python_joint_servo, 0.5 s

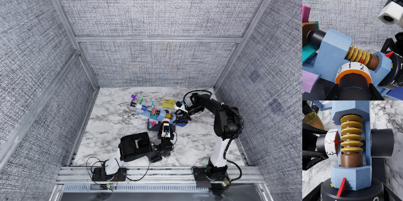R joints 7 115 83 -66 -56 -80, 328 -123 118, -17 81 -56, 97 2 -26, 73. L joints -72 123 46 77 -68 -3, 271 -44 121, 100 -8 2, -8 -100 6, 43. Camera -132 55 878, 63 0 -78, 0 -100 0
right.servo_j([0.119, 2.002, 1.451, -1.146, -0.982, -1.393])
right.gripper.move(0.073)
left.servo_j([-1.263, 2.153, 0.805, 1.350, -1.190, -0.055])
left.gripper.move(0.043)

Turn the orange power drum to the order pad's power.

right.servo_j([0.112, 2.024, 1.469, -1.181, -1.006, -1.436])
right.gripper.move(0.089)
left.servo_j([-1.263, 2.153, 0.805, 1.351, -1.188, -0.055])
left.gripper.move(0.057)
